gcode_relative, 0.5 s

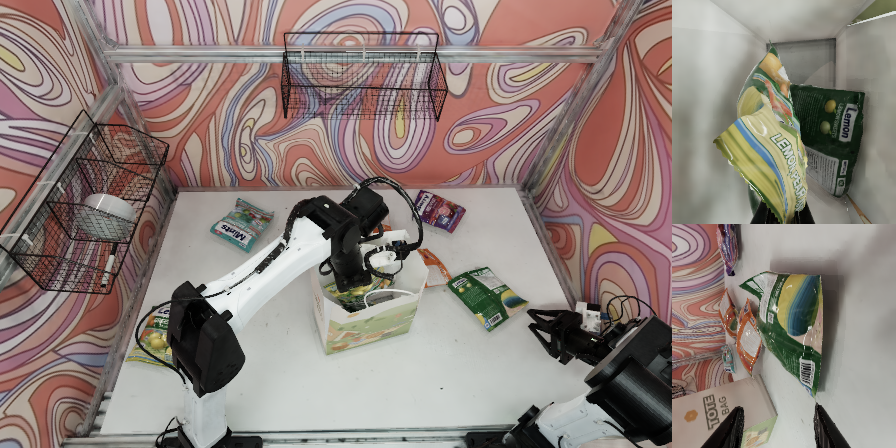R 246 -395 81, 73 48 -48, -40 -26 -88, 40. L 287 12 202, 15 -20 -97, -97 -20 -11, 11. Camera -124 60 880, 64 -1 -77, -2 -100 0

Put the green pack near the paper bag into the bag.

T1 G91 G1 X0.0 Y0.0 Z0.0 A0.0 B0.0 C0.0 S39.8
T2 G91 G1 X0.8 Y-1.2 Z-12.5 A1.0 B0.8 C0.2 S8.1
